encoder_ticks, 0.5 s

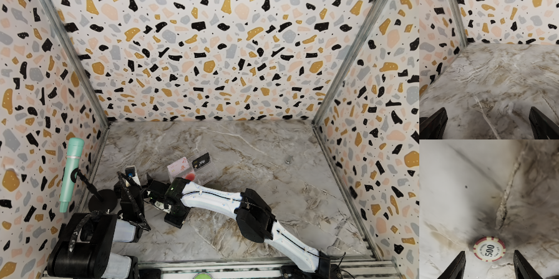R joints 66 147 130 -70 -1 0, 208 156 25, 3 6 -100, 91 -42 0, 54. L joints -4 83 9 58 -19 -1, 338 332 114, 94 25 -25, 24 -97 -6, 92. Camera -129 60 893, 65 -3 -76, -3 -100 2
2801,3716,3526,1255,2035,2050,54,2003,2996,2150,2708,1834,2033,92

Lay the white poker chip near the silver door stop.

2801,3724,3502,1284,2033,2051,54,2003,2996,2150,2708,1834,2033,92
